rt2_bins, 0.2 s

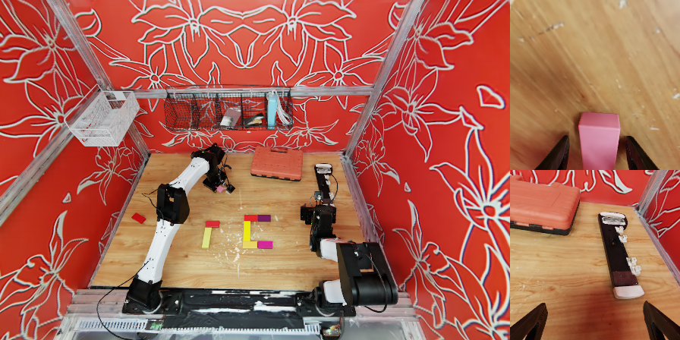R 353 -324 86, 88 -16 -44, -11 -98 15, 93. L 506 136 16, 11 -3 -99, -82 56 -11, 52. Camera -121 -82 899, 64 3 -77, 1 -100 -2

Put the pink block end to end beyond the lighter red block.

0 128 128 128 128 128 128 0 126 127 128 128 130 128 214
